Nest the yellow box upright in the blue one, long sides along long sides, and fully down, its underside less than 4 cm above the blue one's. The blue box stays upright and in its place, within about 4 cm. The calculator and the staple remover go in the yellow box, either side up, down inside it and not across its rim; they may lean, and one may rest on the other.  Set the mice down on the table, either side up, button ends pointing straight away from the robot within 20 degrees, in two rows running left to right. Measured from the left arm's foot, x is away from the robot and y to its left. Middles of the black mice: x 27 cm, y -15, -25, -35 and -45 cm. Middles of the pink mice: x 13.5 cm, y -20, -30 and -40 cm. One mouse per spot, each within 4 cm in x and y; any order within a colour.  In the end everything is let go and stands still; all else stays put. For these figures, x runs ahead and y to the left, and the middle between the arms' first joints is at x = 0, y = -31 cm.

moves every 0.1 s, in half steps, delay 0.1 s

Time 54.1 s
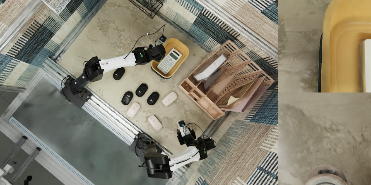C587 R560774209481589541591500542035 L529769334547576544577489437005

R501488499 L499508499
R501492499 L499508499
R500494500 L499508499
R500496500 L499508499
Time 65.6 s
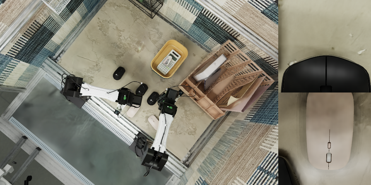C587 R540774251515598513567500426076 L476781257499600502414498551061

R513504502501502493500
R510504499500502494500
R507502499
R504502499
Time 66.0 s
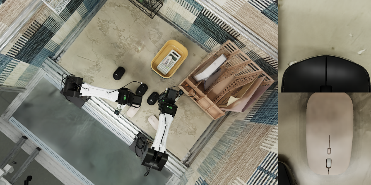C587 R541774251517598514567499426076 L476781257499600502414498551061

hold
hold
hold
hold
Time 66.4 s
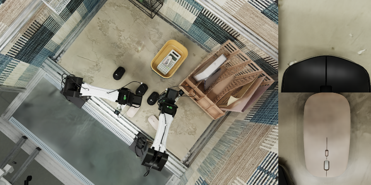C587 R542774251518597514567498426076 L476781257499600502414498551061

R508530511500500500500 L501498507500486500490
R518562524503500500500 L501498513500472500490
R522586526501502499500 L504498524500438500490
R522598523497500500500 L505500537500406500490
R515578519 L505500545500378500490
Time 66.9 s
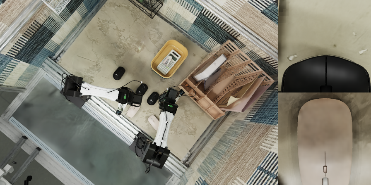C587 R544783252518597513565498424076 L476781259499600502407498537061

R513554519500498500500 L507500547500362500490
R510540516 L505502545500354500490
R507538513 L507502544500350500490
R504538504 L507504544500346503490
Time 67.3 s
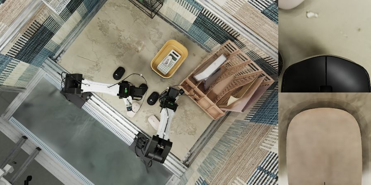C587 R546790254519597513564498423076 L477781267498600501403499474061

R501538501494496503500 L507506544500346503490
R500532500494494503489 L504510544500344503490
R500528500494494503489 L500518542500344506490
R497522497494494503470 L500520542499344507490
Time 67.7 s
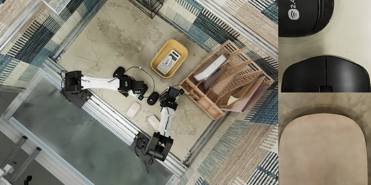C587 R546794254519597513564498423069 L478780274500600500446500416061

R494520494494494503475 L502522542500344508490
R492508489490496504486 L505524542499344507490
R490498484489496506487 L505526542499344507490
R492464486490496504487 L508538540497356503490
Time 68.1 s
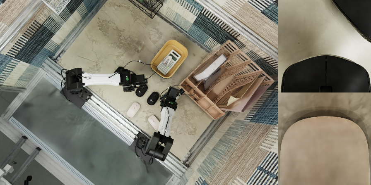C587 R547794255519597513564498423055 L479780281500600500517500401061

R493428490493496504490 L515548538497366500490
R497414503500496500490 L510574524497400503490
R504410518509496497490 L503598514497428506490
R501444513506496497490 L490598504497458508490
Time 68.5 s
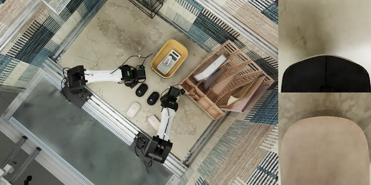C587 R546786254518598512564497423055 L481783287502600500569498428061

R497474503 L482586498497476511490
R496490499496496501490 L486562500499486507490
R499490501 L489550500497492506490
R500490506 L483544500497494508514
